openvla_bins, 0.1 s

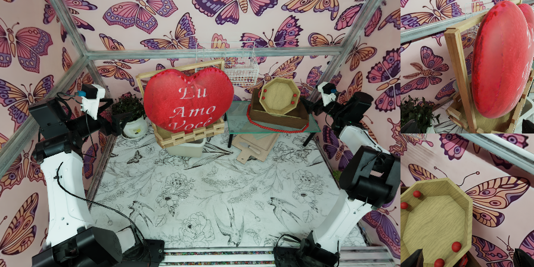R 485 -175 791, -46 -67 59, 79 -61 -9, 75. L -266 -83 592, 56 -52 65, 81 50 -30, 89. Camera 800, -1 -63 -77

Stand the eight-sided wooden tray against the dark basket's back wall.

done
